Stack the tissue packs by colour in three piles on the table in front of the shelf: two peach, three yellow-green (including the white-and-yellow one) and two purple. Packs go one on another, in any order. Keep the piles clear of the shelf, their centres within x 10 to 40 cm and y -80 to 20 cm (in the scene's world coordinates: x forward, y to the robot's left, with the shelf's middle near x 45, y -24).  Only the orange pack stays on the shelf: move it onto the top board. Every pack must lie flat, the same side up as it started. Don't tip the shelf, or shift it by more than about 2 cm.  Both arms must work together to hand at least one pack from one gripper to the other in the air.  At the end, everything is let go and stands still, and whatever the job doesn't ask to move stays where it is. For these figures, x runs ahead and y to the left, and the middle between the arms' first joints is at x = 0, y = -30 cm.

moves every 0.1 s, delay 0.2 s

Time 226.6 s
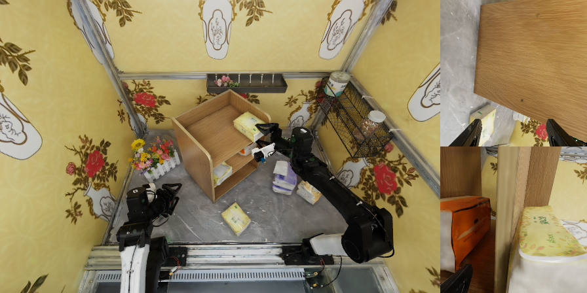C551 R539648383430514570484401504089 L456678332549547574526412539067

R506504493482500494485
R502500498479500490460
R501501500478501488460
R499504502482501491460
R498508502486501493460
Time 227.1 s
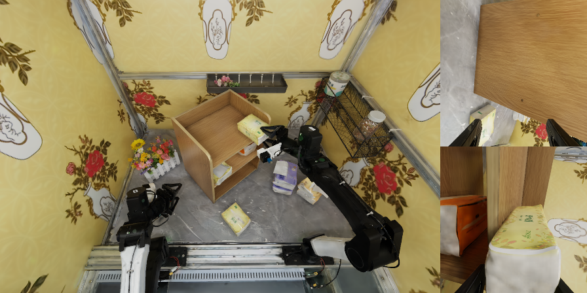C551 R541642380431523568480403512047 L456678332549547574526412539067

R499506502491501496460
R499502502494501497460
R501498500495501498490
R503494498496501498490
R505494496497501499490
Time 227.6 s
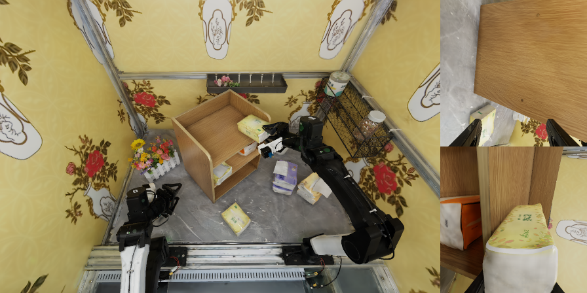C551 R542641379433533566475405521046 L456678332549547574526412539067

R506493495
R506493494
R507492492
R507491491
R506490491
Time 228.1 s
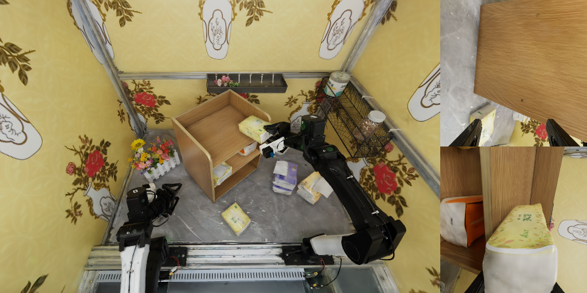C551 R544640378433535566474406523046 L456678332549547574526412539067

R505490492
R502490494
R500490495
R499490496
R499490497
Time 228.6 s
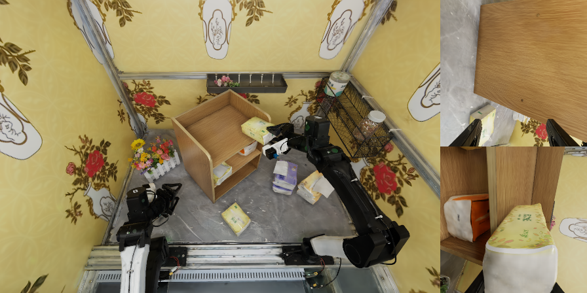C551 R546640376434536566474407525046 L456678332549547574526412539067

R499490497
R499490497
R499491498
R499492499
R499495499
R500497500
